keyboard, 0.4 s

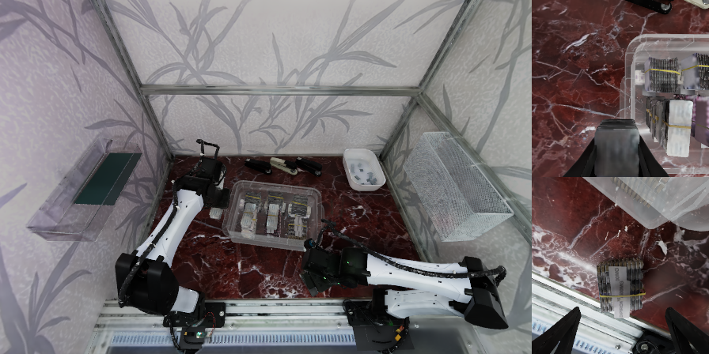R 185 798 221, -11 97 22, 88 -1 47, 93. L -163 697 456, 5 90 43, 99 0 -13, 37. Camera 883, 1 77 63, 100 -1 0

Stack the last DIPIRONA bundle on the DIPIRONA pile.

R> d4 f11 s5 q1 L> x13
